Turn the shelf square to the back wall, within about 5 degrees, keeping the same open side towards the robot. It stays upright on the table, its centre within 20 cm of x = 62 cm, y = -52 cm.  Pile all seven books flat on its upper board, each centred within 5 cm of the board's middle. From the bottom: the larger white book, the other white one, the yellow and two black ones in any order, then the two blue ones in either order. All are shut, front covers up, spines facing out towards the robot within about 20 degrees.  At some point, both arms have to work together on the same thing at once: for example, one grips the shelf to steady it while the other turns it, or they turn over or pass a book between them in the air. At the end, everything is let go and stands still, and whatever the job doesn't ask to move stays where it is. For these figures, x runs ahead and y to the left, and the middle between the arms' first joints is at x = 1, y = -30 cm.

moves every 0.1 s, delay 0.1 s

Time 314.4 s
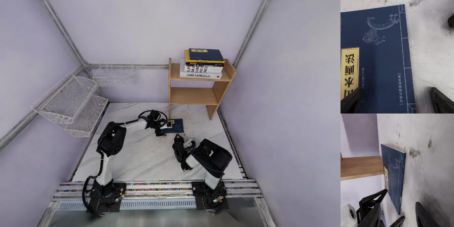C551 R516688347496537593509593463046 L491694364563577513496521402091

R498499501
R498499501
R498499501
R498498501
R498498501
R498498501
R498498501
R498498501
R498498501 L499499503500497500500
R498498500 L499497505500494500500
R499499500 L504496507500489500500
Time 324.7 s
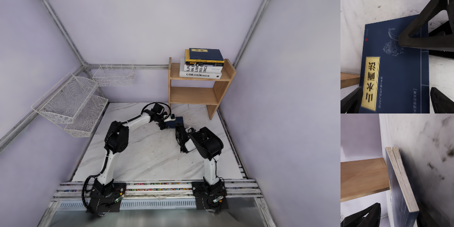C551 R517689374487535593507594465046 L497685376561577520506522403091

R496497505 L500508499
R496497505 L500508499
R496497505 L500508499
R497497504 L500508499
R498497503 L500508499
R499498502 L500508499
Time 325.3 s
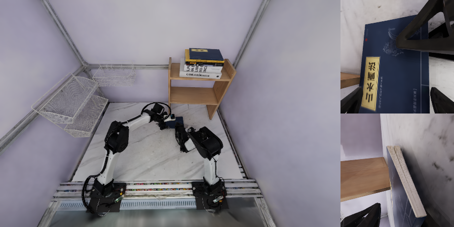C551 R516688375486535593508594466046 L497685376561577520506522403091

R500498501 L500508499
L500508499
L500508499
L500508499
R500499500500500500460 L500508499
R500500500500500500460 L500507498
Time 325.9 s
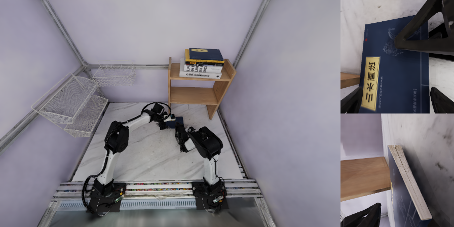C551 R516688375486534593508594467026 L497685376561577520506522403091

R500500500499500500475 L500506498
R499500498499500499494 L497509494497501502500
R499502497498500499495 L493508490495501503500
R500502497497500499495 L490507487494501504500
R501500497497500499495 L485496482494503504500
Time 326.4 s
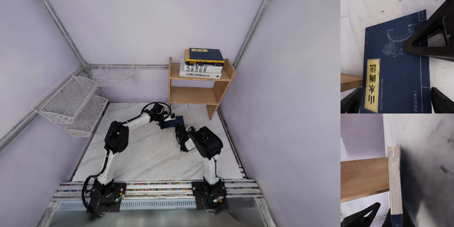C551 R516687376487533593507594468006 L498684377562575522506524403091

R501499496497500498495 L479486478494504504500
R502494495499501499495 L465475473494504503500
R502491494 L452465469495504502500
R503485490503502500495 L439458479499495500500
R504476486507502501495 L438462481500489498500
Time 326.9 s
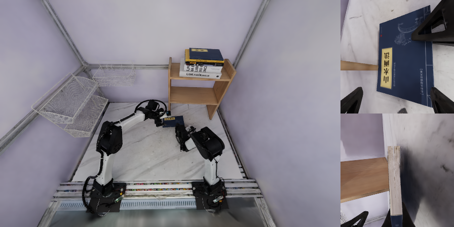C551 R517686375487535593508594466006 L487673380561573531509532406091

R504472481509503501495 L458479489501476492500
R504467480510503501495 L475492502503464485500
R508462474510502501495 L492504498502461478500
R513457470510502500495 L498507494501461473500
R519457462507502499495 L500506482501467470500
